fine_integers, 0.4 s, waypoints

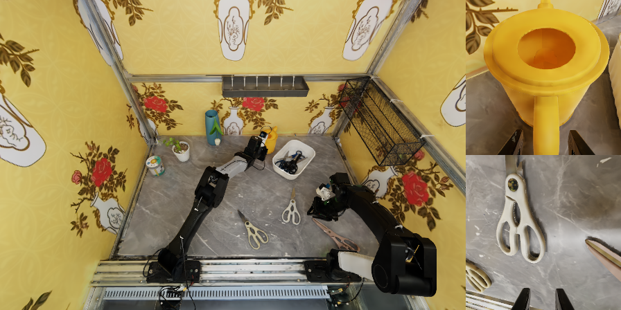R 202 -262 86, 10 35 -93, -26 -89 -37, 20. L 594 -89 65, 73 -47 -50, -55 -84 0, 38. Camera -126 69 888, 63 1 -77, 0 -100 -1
20166,-26159,8559,-27394,3930,-693,2035,59407,-8949,6536,23953,-7195,13841,3841

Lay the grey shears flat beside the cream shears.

20165,-26159,8555,-27394,3929,-692,1991,59405,-8918,6825,23898,-7140,13841,0
